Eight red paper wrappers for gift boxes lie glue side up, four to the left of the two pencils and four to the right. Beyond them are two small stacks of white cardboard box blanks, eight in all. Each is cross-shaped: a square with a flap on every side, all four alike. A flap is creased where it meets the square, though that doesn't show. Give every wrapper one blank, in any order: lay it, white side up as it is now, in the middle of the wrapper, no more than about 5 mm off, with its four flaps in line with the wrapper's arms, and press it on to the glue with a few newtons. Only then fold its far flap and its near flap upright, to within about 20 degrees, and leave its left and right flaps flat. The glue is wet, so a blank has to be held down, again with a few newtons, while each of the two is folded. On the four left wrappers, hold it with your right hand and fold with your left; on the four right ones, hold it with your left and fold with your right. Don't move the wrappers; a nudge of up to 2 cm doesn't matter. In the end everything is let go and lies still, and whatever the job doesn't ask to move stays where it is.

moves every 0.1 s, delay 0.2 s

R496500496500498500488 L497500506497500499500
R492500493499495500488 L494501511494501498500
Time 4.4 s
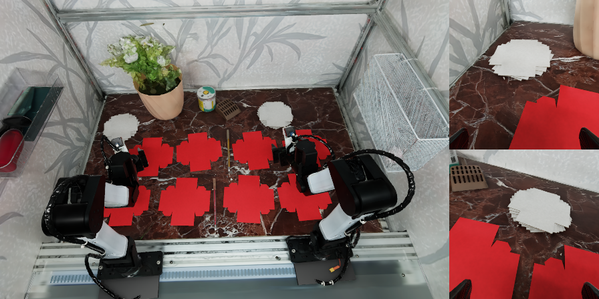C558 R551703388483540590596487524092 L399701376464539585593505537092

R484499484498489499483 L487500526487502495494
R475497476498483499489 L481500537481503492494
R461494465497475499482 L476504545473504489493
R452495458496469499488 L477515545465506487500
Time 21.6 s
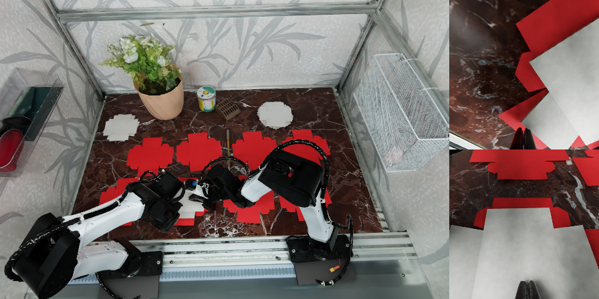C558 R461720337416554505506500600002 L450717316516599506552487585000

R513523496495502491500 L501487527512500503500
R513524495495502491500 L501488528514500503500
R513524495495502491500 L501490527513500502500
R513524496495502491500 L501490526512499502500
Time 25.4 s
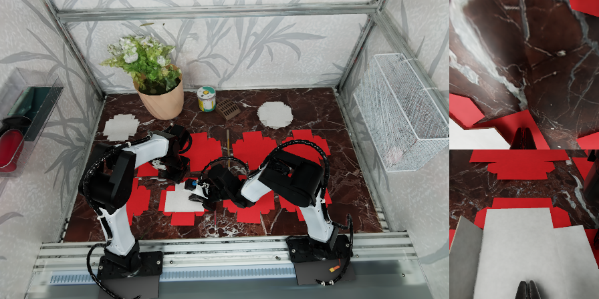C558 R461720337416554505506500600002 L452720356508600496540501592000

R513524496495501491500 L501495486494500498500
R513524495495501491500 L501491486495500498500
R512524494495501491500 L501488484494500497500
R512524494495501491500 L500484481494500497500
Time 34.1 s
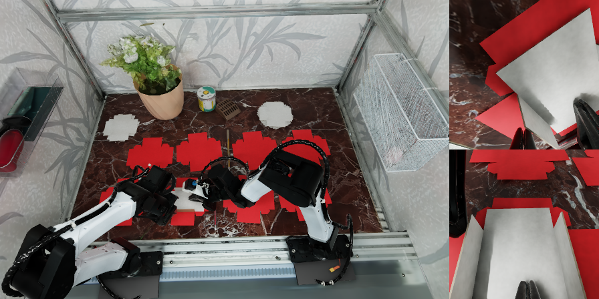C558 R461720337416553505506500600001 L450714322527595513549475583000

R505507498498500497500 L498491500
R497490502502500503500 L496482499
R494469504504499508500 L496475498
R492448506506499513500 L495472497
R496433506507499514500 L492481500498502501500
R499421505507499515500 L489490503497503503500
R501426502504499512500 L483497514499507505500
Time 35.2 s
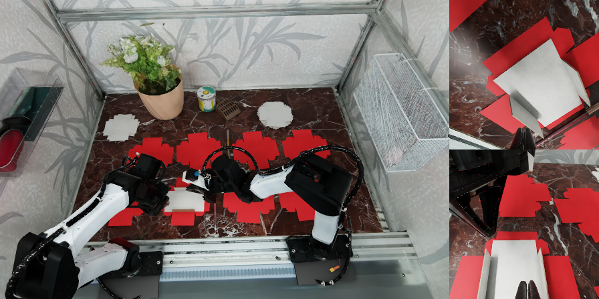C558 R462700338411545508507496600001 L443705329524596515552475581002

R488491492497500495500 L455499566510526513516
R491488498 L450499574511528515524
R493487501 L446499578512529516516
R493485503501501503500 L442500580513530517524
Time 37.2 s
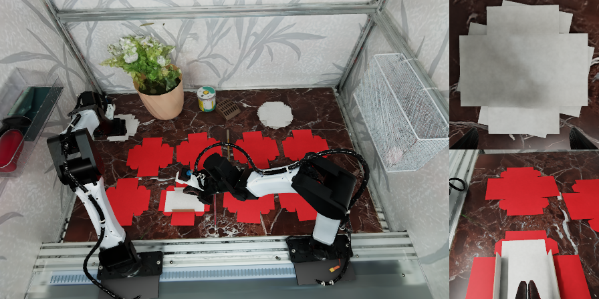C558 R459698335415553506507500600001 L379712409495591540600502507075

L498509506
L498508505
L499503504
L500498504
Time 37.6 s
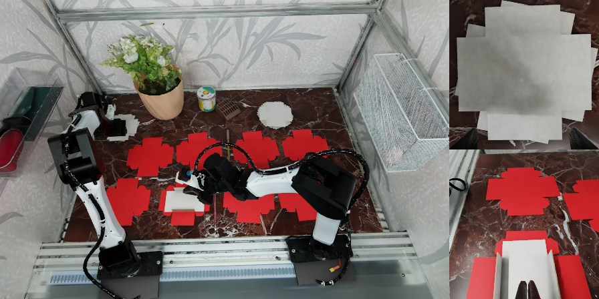C558 R459698335415553505507501600001 L378714409495591541600502507075

L501496503
L501498501
hold
hold
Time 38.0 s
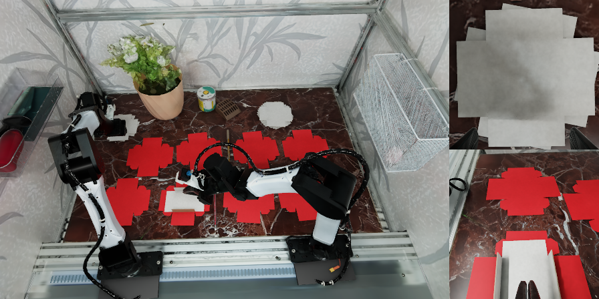C558 R459698335415553505506500600001 L378715411496591542600501506075

hold
L501503498499500500510
L501505498498500500510
L501510497497500500506
L502514496496500499500
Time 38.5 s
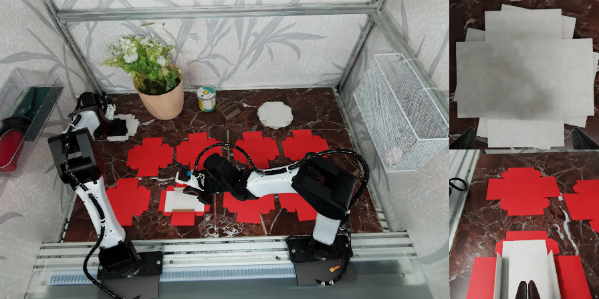C558 R459698335415553505506500600001 L378715411496591542600501506082

L502517496496499499500
L502518495496499499500
L501514496496499499500
L501512496497500499500
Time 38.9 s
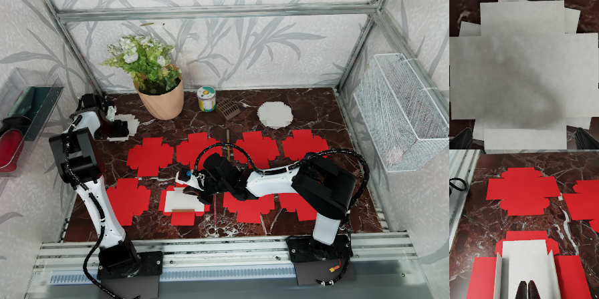C558 R459698335415553505506500600001 L378717410497592540600500506085

L501511497
L501509497
L501507497
L501506497
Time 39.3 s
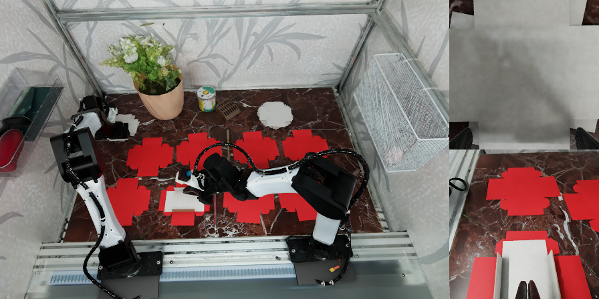C558 R459698335415553505506500600001 L378719410498592539600500506085

L501506497
L501507497
L501507497
L501506497
L501506497
L501504497
L501503498
L501503498
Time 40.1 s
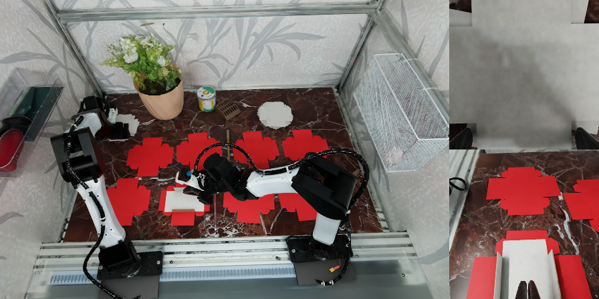C558 R459698335415553505506500600001 L378720410498592538600500506085

L501502498
L501502498
L501502498
L501501498
L501501498
L500501498499499500490
L501501498499500500490
L502501498499500500494
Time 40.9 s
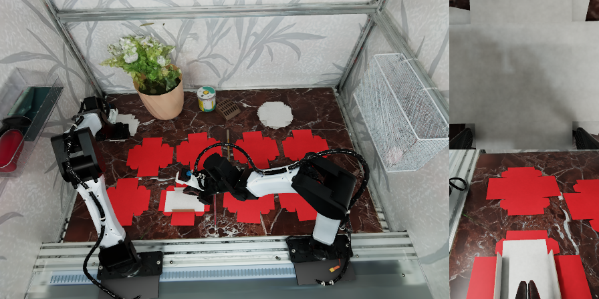C558 R459698335415553505506500600001 L378721409498592538600500506084

L502501498
L502501498
L501501498
L501501498498500499506
L501501498
L501496498
L501491499
L500480499500500500500
L500470500
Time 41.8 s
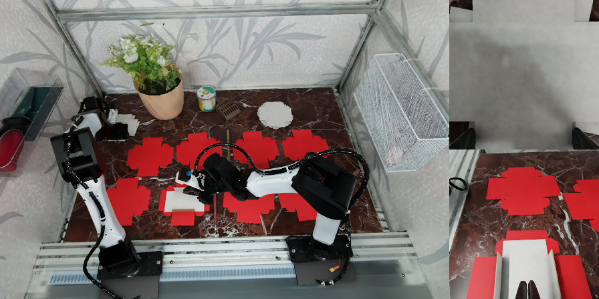C558 R459698335415553505506500600001 L378721409497592538600500507079

L507460499
L514450498504500501500
L528447488506500501500
L540445480508500502500
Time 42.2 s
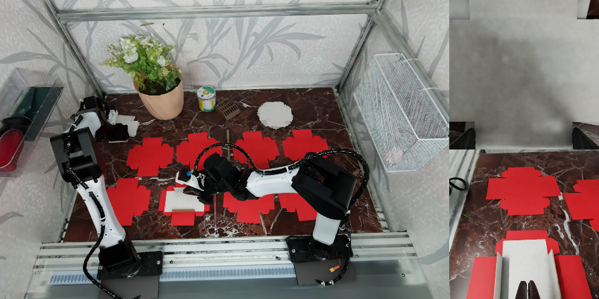C558 R459698335415553505506500600001 L379720406499595532600499507079

L541454463508499503500
L534462457509498503500
L517470447510497504500
L504472443511497504500
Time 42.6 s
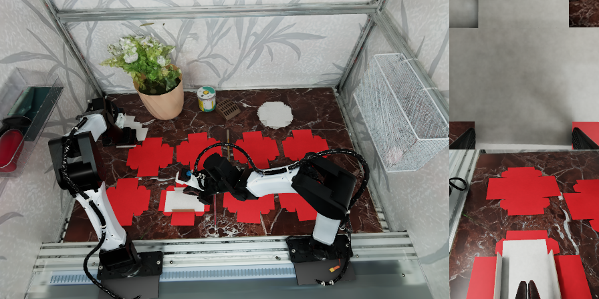C558 R459698335415553505506500600001 L395713392503596528600496503079

L492472439512497505500
L486472437512498505500
L484474437512500505500
L488478437511502505500
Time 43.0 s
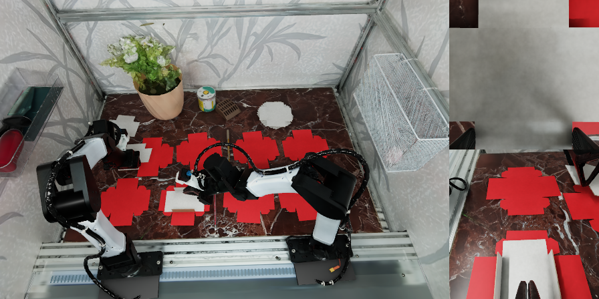C558 R459698335415553505506500600001 L400711365503596526600496505079

L495482440509504504500
L501485441507505503500
L505489450506506503500
L508494456505505502500
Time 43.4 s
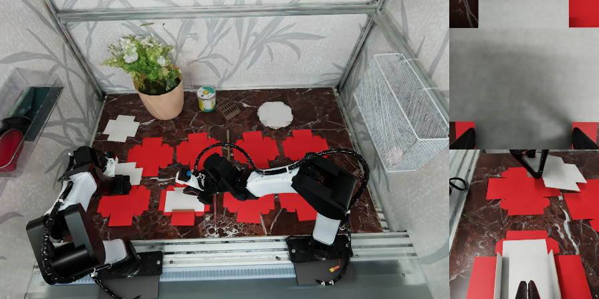C558 R459698335415553505506500600001 L398708340500595531600498507079

L507500471504505502500
L505505483503504502500
L501506496504504502500
L497505504505503502500
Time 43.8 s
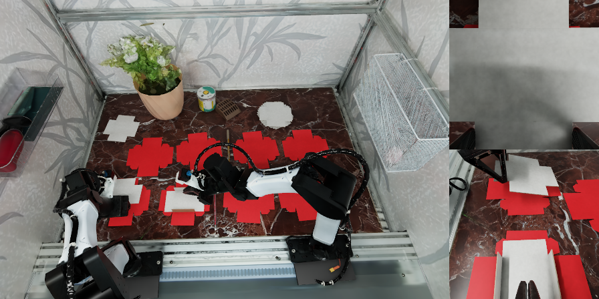C558 R459698335415553505506500600001 L401710324500595531600498505079

L494499510507502503500
L492493515508501504500
L492490515509501504500
L492490515508501504500
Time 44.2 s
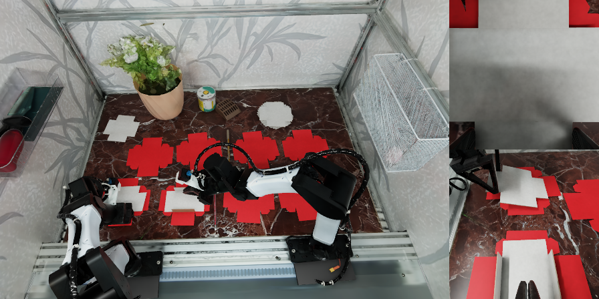C558 R459698335415553505506500600001 L403714320503596528600496503079

L493490514508501504500
L492490513507501504500
L493491511507501504500
L495492509505500503500
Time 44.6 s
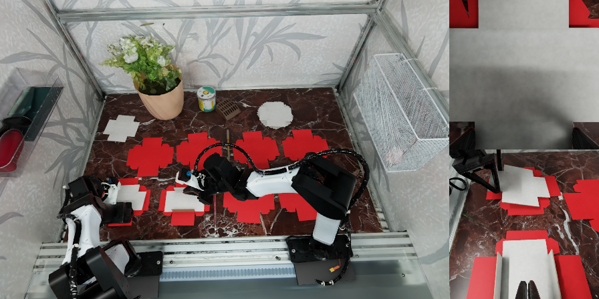C558 R459698335415553505506500600001 L402714321502595530600497503079

L496493506504500502500
L498496504
L499497502
L499497502
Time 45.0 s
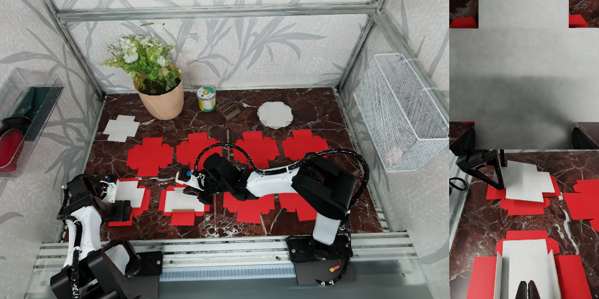C558 R459698335415553505506500600001 L401712323500594534600500502079

L499498502
L499498501
L499498501
hold
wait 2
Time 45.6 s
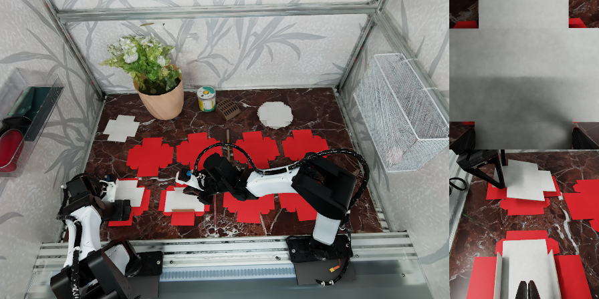C558 R459698335415553505506500600001 L401712324499594535600500502079

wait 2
L499504498499499500500
L498506498498498500500
L498511498
L499515498
L500517497497499500500
L501519495496499500500
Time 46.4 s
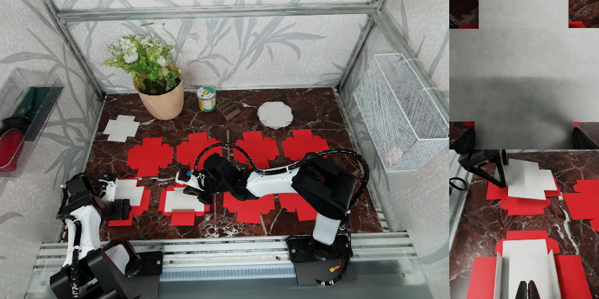C558 R459698335415553505506500600001 L400712325499593536600500502079

L501517495493499500500
L500515494491498500500
L500513494488498500500
L499510495487498501500
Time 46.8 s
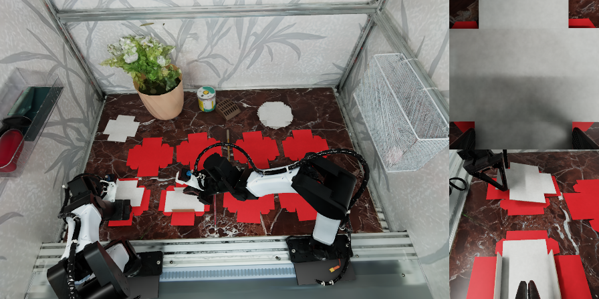C558 R459698335415553505506500600001 L400715325500594533600500502079

L498508496489498502500
L498508495491498502500
L498509493493497501500
L498510493495497501500
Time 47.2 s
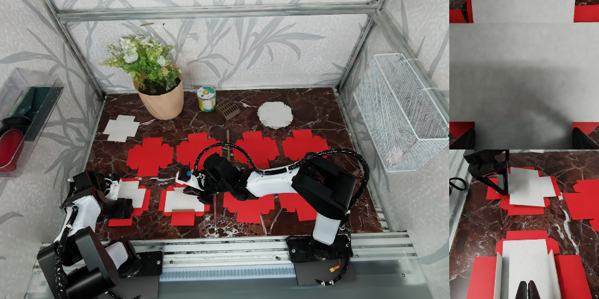C558 R459698335415553505506500600001 L400717325500597525600499501079

L498508494496498501500
L499507494496498501500
L499507494496498501500
L499507494496498501500
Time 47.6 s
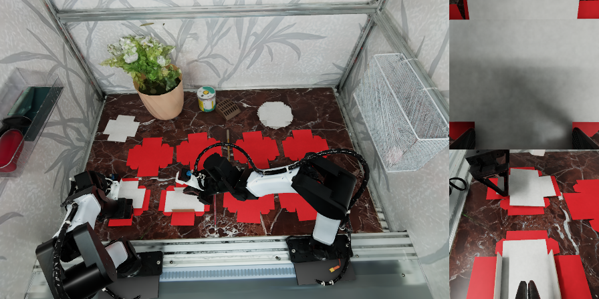C558 R459698335415553505506500600001 L400718325500597523600499502079

L499506494496498501500
L499506494496498501500
L500505494497498501500
L500504494
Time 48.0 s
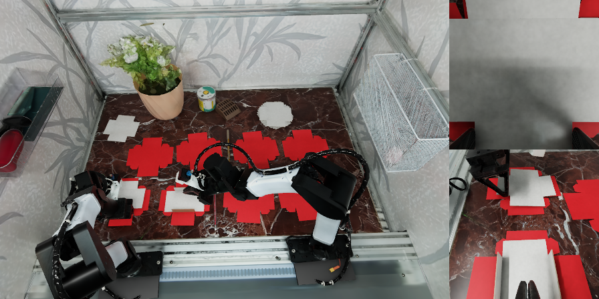C558 R459698335415553505506500600001 L400719325500598522600499502079

L501504495
L501503496
L502502496
L502501497
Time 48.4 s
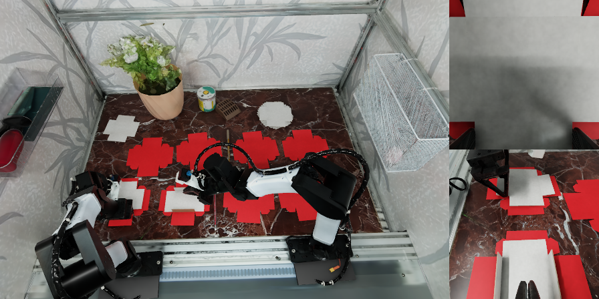C558 R459698335415553505506500600001 L400719324499598521600500504079

L502501498
L502501499
hold
hold
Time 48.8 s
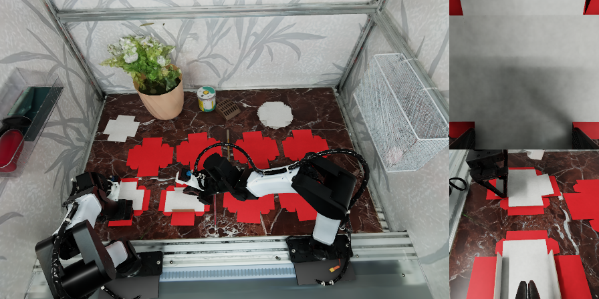C558 R459698335415553505506500600001 L400720323499598520600501504079

R492502501 L501500499500501500514
R483504501 L501500499500501500513
R462508503 L501500499500501500509
R446516505
R432523508498502498505 L500492500
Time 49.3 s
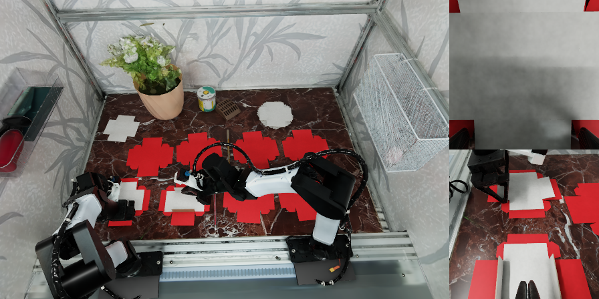C558 R456697335415552504505500600001 L400720323499598519600500504091

R426526509498503498500 L500485499
R424527510498504498500 L499479499
R427528509498504497500 L498475502
R436530508497504496500 L497480501499494498489
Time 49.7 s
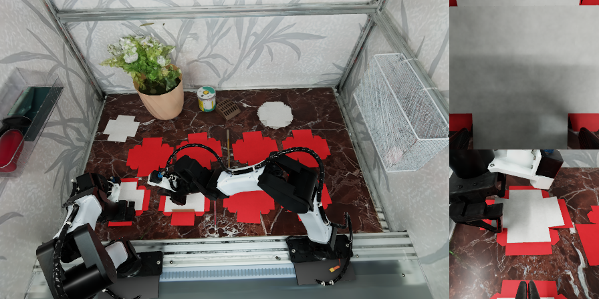C558 R433701335414551503503499600001 L401719322499598519600500504091

R444532508497504495500 L497488498498489496489
R458533507497504494500 L495495492495477492471
R467534506497504494500 L493498489493467489477
R482538504497504493500 L491498488492457486464
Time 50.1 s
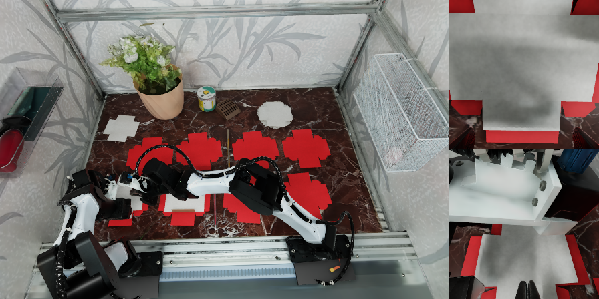C558 R409704337412548503503499600001 L400714321499598518600499509076

R490541503497503494500 L492498489491452485476
R498542503497503494500 L492499489491450484464
R500541503498503495500 L494499489491450484476
R506541502498503494500 L495503490493455486475
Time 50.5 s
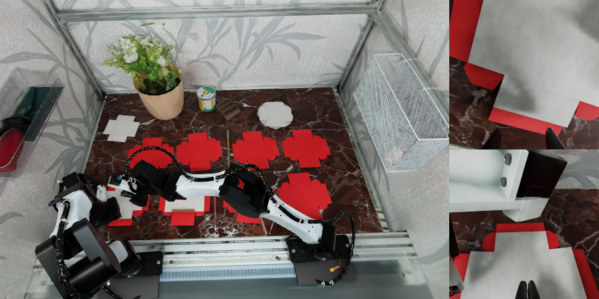C558 R402709337413550503504499600001 L397715316505599509587491548031

R509541501497503493500 L496506492494461488488
R515546500497503491500 L498509498496474491500
R520554498496503489500 L499512502498483494500
R519551499496503489500 L500510507500491497500
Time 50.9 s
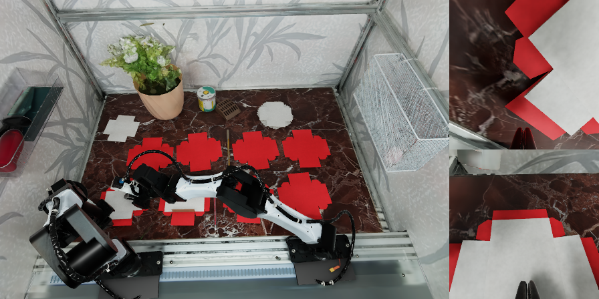C558 R403716337415553503504500600001 L396717312514599505558488580000

R514541500497503492500 L499509508501494498500
R513539501497503491500 L500506506501496498500
R513539501497503491500 L500504504501497498500
R513539501497502491500 L501502502
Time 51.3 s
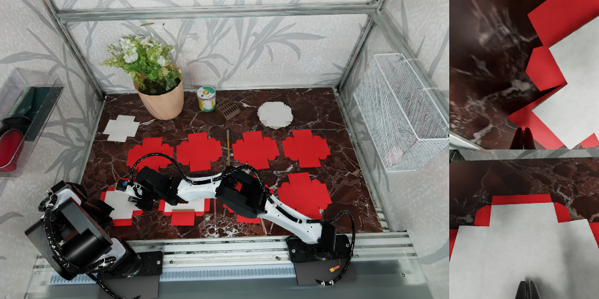C558 R405719337417555503504501600001 L395719313516599505550487586000

R513539500497502491500 L502502501
R513539500497502491500 L502502500
R514539501497503491500 L502502500
R513538500497502491500 L502502500
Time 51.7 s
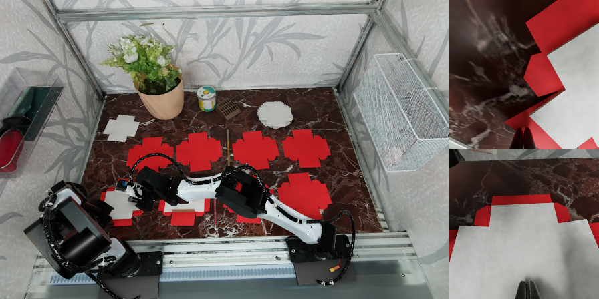C558 R405719337417555503504501600001 L395720314516598506549486586000

R513537500497502491500 L502501500
R513537500497502491500
R513538500497502491500
R513537499497502491500
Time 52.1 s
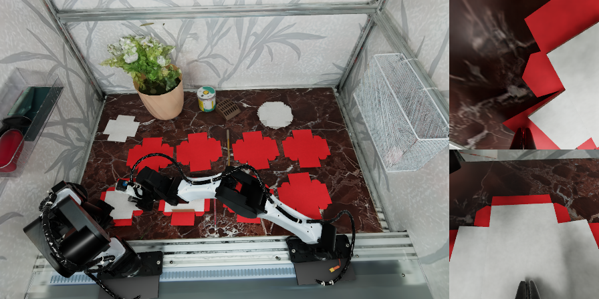C558 R405719337416555503505501600001 L395720314518598506548486587000

R513537499497502491500 L500500506503500500500
R513537498497502490500 L499499512506500499500
R513537499497502490500 L499498514507500499500
R513537499497502490500 L499497513506500499500
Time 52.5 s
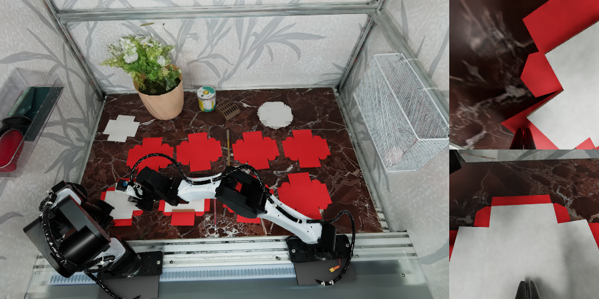C558 R405719337416554503505501600001 L395720315518598508548485587000

R513537500497502490500 L498493511505500499500
R513537499497502490500 L498490512505500498500
R513537499497502490500 L498486515506500498500
R513536499497502490500 L498482518507501497500
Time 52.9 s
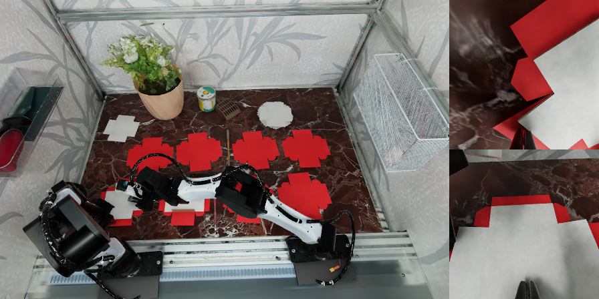C558 R405719337416554503505502600001 L396720316519598510547482586000

R513537499497502490500 L497482520509501497500
R513537499497502490500 L497483523510500497500
R513536500497502490500 L498486522511500497500
R513537500497502490500 L498488522511501498500
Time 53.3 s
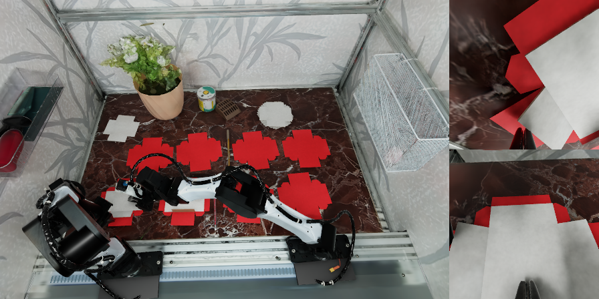C558 R405719337416554503505502600001 L396717317521597510546481586000

R513537499497502490500 L498489521511501498500
R513537499497501490500 L498490521511501498500
R513537499497501490500 L498491520510501499500
R513537499497501490500 L497491519509501499500
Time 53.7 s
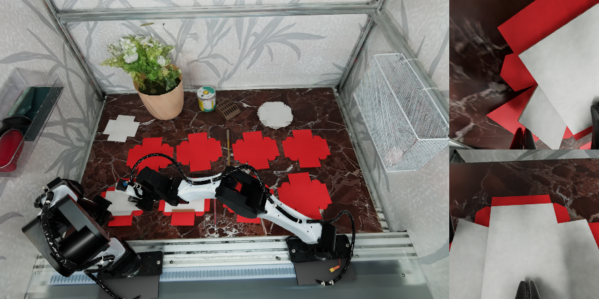C558 R405719337416554503505502600001 L396716318522597512546479586000

R513537498498501490500 L497492518509501499500
R513537498497501490500 L497492518509501500500
R513537498497501490500 L497494514507501501500
R513536498498501490500 L497497506
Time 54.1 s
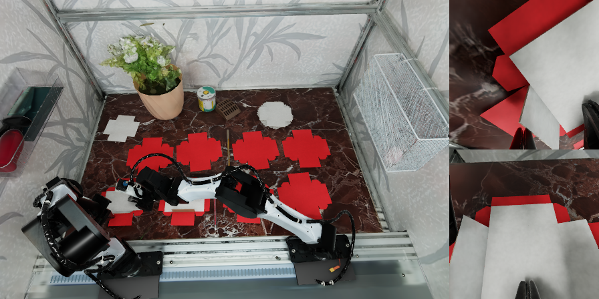C558 R405719337416554503505502600001 L396715320524596516545474586000

R512537498497501490500 L498499499
R513537498497501490500 L498500496
R513537499497501490500 L499501495
R513536498497501490500 L499501495
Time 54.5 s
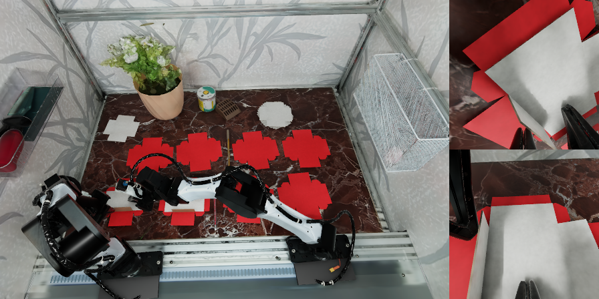C558 R405719337416554503505502600001 L395714324524595522546469583000

R513537498497501490500 L499501495
R513537498497501490500 L499500496
R513537498498501490500 L500500497
R513537498497501490500 L500500498
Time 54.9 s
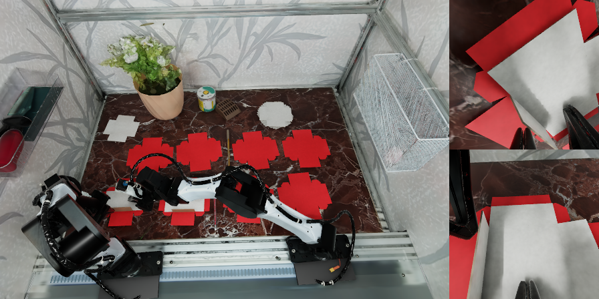C558 R405719337416554503505502600001 L395714324523595521546470584000

R513537498497501490500
R513537499498501490500
R513537498497501490500
R513537498497501490500
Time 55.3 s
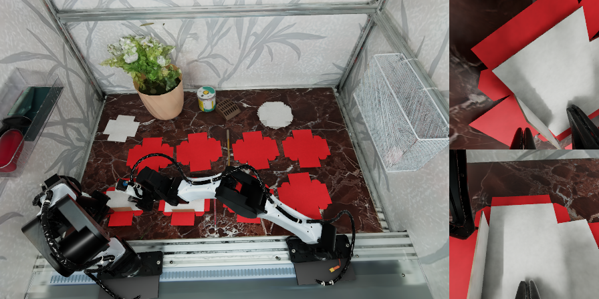C558 R405719337416554503505502600001 L395714323523595520546472584000

R513537498497501490500 L500491499
R513537498497501490500 L500484499
R513537498497501490500 L498483499
R513537498497501490500 L498487498
R513537498498501490500 L499495508496496498500
R513537498497501490500 L498499518493491499500
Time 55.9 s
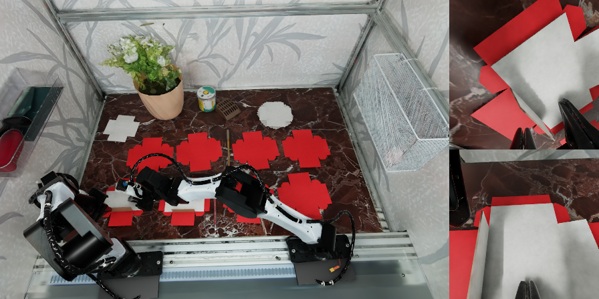C558 R405719337416554503505502600001 L394710324521595521547471584000

R513537498497501490500 L496502539490485500500
R513537498497501490500 L496504553489481500500
R513537498497501490500 L494506564491480504500
R513537498497501490500 L492507569493481508500
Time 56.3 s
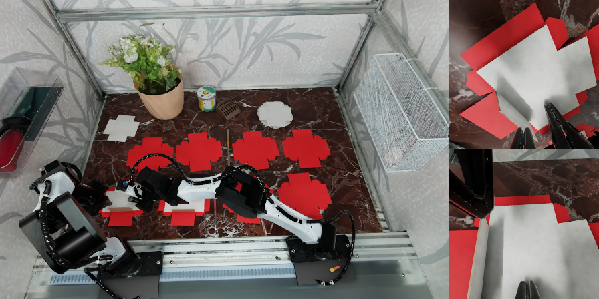C558 R405719337416554503505502600001 L394708331521596516544476587000

R513537498497501490500 L494514562496484513500
R513537498497501490500 L495521554497487515500
R513537498497501490500 L497528534498489514500
R513537498497501490500 L496531520499491512500
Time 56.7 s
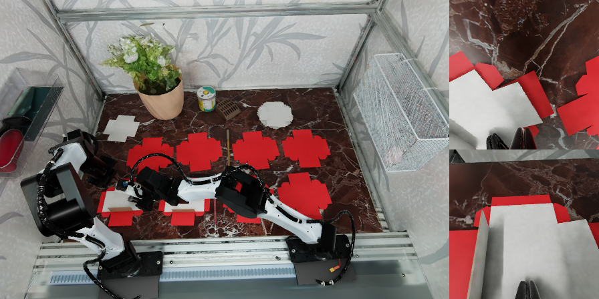C558 R405719337416554503505502600001 L394709353512599512537484592000

R513537498497501490500 L496528508500492509500
R513537498497501490500 L497528499499494506500
R513537498497501490500 L497524493498495503500
R513536498497501490500 L497519490498496502500
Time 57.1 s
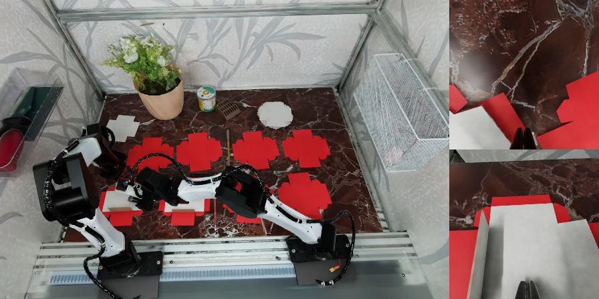C558 R405719337416554503505502600001 L396715360501599513534488593000

R513537498497501490500 L498514492498497501500
R512537498497501490500 L498512494498497501500
R512537498498501490500 L498509496498497501500
R513537498497501490500 L498509496498497501500
